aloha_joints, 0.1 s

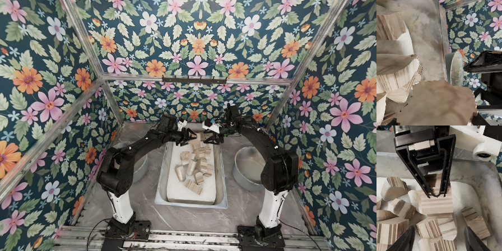R joints 18 111 104 -54 -47 -61, 400 -50 237, 7 80 -60, 100 -2 9, 58. L joints -21 104 78 -11 46 -46, 402 16 213, 22 -87 -44, -14 -48 87, 58. Camera -118 34 865, 69 2 -72, 4 -100 1
[-0.360, 1.818, 1.354, -0.191, 0.811, -0.811, 0.62, 0.308, 1.941, 1.818, -0.935, -0.825, -1.061, 0.63]

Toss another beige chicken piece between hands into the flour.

[-0.361, 1.825, 1.352, -0.178, 0.813, -0.812, 0.61, 0.308, 1.944, 1.824, -0.944, -0.824, -1.063, 0.64]
